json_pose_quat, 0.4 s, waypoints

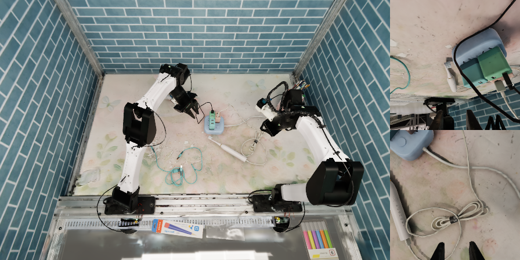R 296 -267 145, 33 25 -91, 61 -80 0, 25. L 372 33 132, -24 -51 -82, 75 -64 18, 24. Camera -157 50 930, 49 -2 -87, -2 -100 1
{"right": {"position": [0.296, -0.267, 0.145], "rotation": [0.068, -0.925, -0.313, -0.204], "gripper": 0.025}, "left": {"position": [0.372, 0.033, 0.132], "rotation": [0.197, 0.877, 0.377, -0.223], "gripper": 0.024}}

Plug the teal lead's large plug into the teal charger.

{"right": {"rotation": [0.068, -0.924, -0.316, -0.205], "gripper": 0.024}, "left": {"position": [0.333, 0.053, 0.152], "rotation": [0.157, 0.953, 0.215, -0.145], "gripper": 0.025}}
